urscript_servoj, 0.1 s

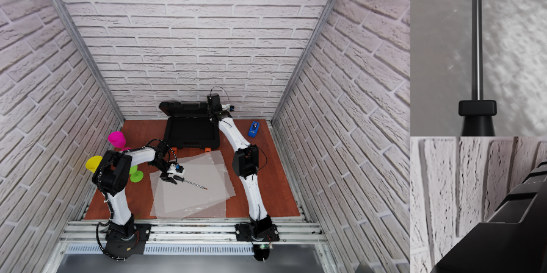R joints 22 138 139 -27 18 98, 645 -103 250, 90 3 -43, -43 -2 -90, 65. L joints -18 110 64 -45 40 91, 270 100 27, -22 -60 -77, -94 34 1, 61. Camera -123 -50 891, 63 -1 -78, 0 -100 1
servoj([0.3833, 2.4108, 2.4298, -0.4753, 0.3189, 1.7134]) # right
rq_move(79) # right
servoj([-0.3203, 1.9154, 1.1242, -0.7870, 0.6896, 1.5870]) # left
rq_move(90) # left

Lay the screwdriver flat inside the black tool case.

servoj([0.3835, 2.4060, 2.4183, -0.4617, 0.3109, 1.7109]) # right
rq_move(81) # right
servoj([-0.3256, 1.9309, 1.1267, -0.7761, 0.6988, 1.5765]) # left
rq_move(93) # left
